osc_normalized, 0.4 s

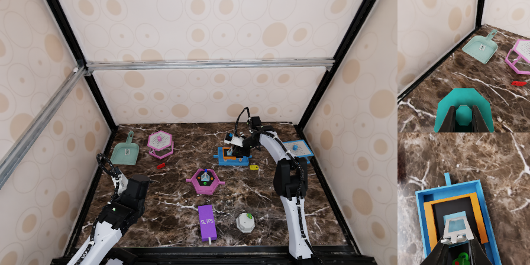R 531 -129 57, 17 54 -82, 98 -20 7, 25. L 256 342 192, 68 53 -50, 61 -80 -1, 18. Camera -109 38 907, 67 2 -74, 2 -100 -1

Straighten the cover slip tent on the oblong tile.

[0.001, -0.005, 0.003, -0.014, -0.013, 0.000, 0.52, 0.000, 0.000, 0.000, 0.000, 0.000, 0.000, 1.00]
